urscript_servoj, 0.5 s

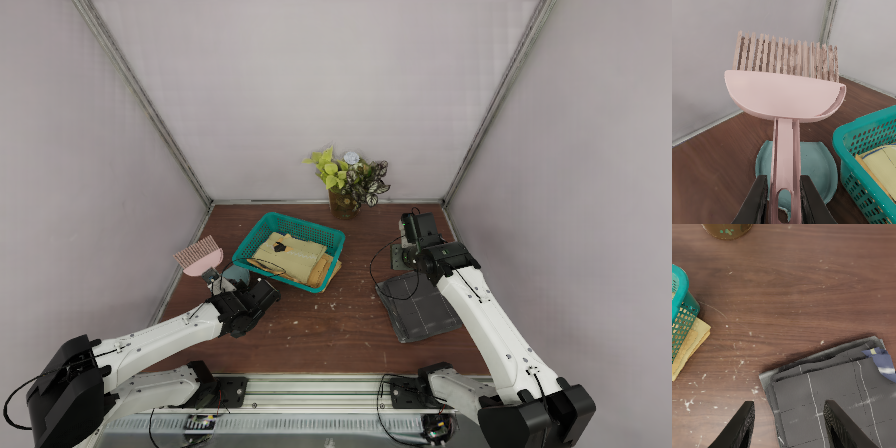R joints 13 72 71 -56 7 11, 312 -252 217, 56 1 -83, 2 -100 0, 49. L joints -43 72 38 -46 -73 -83, 256 293 156, 68 68 -29, 72 -70 4, 21. Camera -54 -64 798, 65 1 -76, 0 -100 -1
servoj([0.2283, 1.2533, 1.2367, -0.9763, 0.1216, 0.1855]) # right
rq_move(124) # right
servoj([-0.7482, 1.2646, 0.6624, -0.7984, -1.2821, -1.4415]) # left
rq_move(200) # left

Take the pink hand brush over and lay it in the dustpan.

rq_move(123) # right
servoj([-0.7530, 1.2658, 0.6730, -0.8653, -1.3068, -1.4481]) # left
rq_move(255) # left
